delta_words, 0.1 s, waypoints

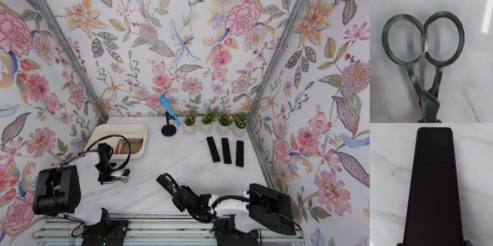R -44 822 261, -51 69 52, 65 -9 75, 47. L -414 838 348, -2 100 -3, 0 -3 -100, 10. Camera 870, 0 73 68, 100 0 0

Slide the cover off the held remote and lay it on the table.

R left 19 up 31 away 14 tipaway 3 cw 4 tipleft 10 close 46 L left 5 down 11 away 12 tipaway 1 cw 16 tipright 1 close 10
